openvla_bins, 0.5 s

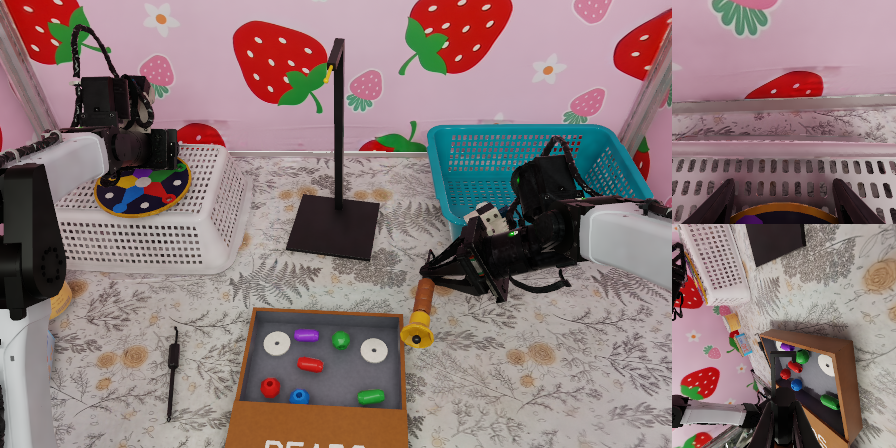R 134 68 731, -79 28 55, 53 76 37, 14. L -323 -135 947, 3 -14 99, 100 4 -3, 70. Camera 714, 0 -69 -73

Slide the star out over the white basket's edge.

128 128 128 128 128 128 0 128 141 116 128 128 128 189
